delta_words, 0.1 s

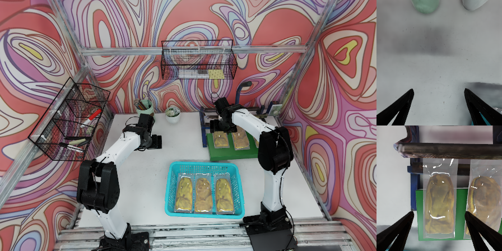R 174 759 627, -2 92 38, 100 1 2, 92. L -206 753 525, -3 91 42, 100 0 8, 92. Camera 880, -1 75 66, 100 1 0

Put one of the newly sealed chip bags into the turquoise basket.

R right 1 down 33 away 1 tipright 1 open 1 L right 0 tipaway 0 open 1
